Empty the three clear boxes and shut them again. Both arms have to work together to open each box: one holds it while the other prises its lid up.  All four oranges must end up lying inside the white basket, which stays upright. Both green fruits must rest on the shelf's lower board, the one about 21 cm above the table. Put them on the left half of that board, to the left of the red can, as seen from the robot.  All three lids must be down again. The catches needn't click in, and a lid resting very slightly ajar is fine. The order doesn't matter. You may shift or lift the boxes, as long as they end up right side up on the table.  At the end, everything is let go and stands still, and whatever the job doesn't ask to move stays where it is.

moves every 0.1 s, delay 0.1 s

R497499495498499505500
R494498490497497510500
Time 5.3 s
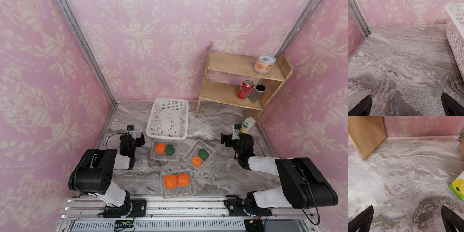C551 R588680360497545589600507500095 L434679362490535593599505509095

R491497483495496515500
R489498478493495519500
R486501474491495523460
R483504471488494525460
R481507469487494526473
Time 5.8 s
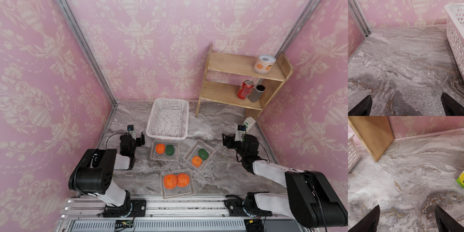C551 R584676354484546587596527504056 L434679362490535593599505509095

R480507468486494527494
R480507467485494528500
R479506466484494528500
R479505466484495528500
R478506465483495528500
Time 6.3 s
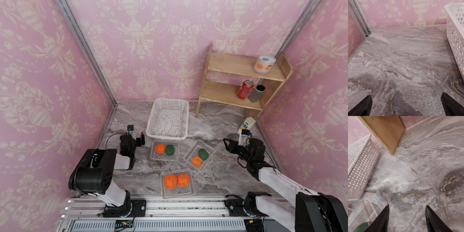C551 R578675344465548581584555504051 L434679362490535593599505509095

R479507465482495528500
R479506466482496528500
R478506467481496527500
R478506467481496527500
R478507470480497526500
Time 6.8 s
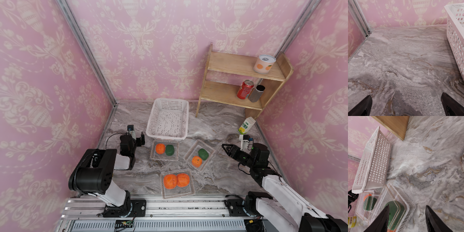C551 R573675334449547573565576497051 L434679362490535593599505509095

R479508472480497524500
R483507479483497519500
R485507483485498516500
R486507486486498514500
R486508487486498513500
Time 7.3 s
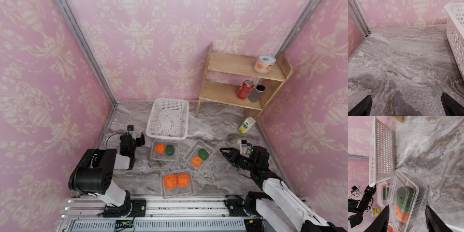C551 R567676328438545564547587484051 L434679362490535593599505509095

R487507489488498511500
R487507490489498509500
R488508492490498508500
R489507494490498507500
R490506495492498507500
